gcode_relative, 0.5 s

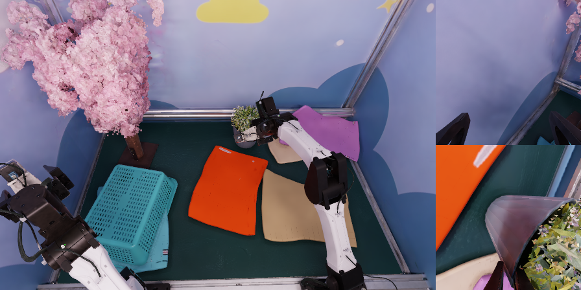R 566 -110 117, 53 17 -83, 78 28 56, 13. L 197 521 362, 67 73 -12, 74 -68 0, 91. Camera -125 78 885, 64 -3 -77, -3 -100 2

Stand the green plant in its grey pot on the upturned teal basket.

T1 G91 G1 X-25.5 Y-7.7 Z18.2 A-2.0 B5.2 C0.3 S0.0
